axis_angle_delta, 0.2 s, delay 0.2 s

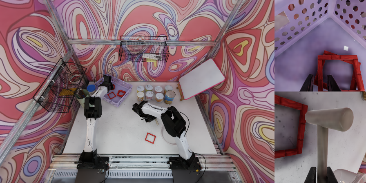R 313 -133 47, 22 -58 -78, 21 -75 62, 12. L 647 310 38, 65 23 -72, 31 -95 -2, 22. Camera -101 17 896, 63 0 -78, 0 -100 1

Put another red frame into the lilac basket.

right position: 0.2 0.1 -0.1; rotation: 0.72 -0.68 0.16 0.6; gripper: 0.0
left position: -2.5 -4.2 4.9; rotation: 0.06 -1.00 0.04 1.0; gripper: 2.8
